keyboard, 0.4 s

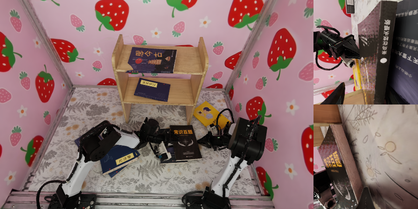R 256 861 431, -74 62 25, 58 79 -22, 0. L 118 825 410, 94 35 -2, -35 94 -1, 60. Camera 872, 1 77 64, 100 -1 0

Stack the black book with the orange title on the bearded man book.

R> a1 L> d5 r16 w6 k3 q1
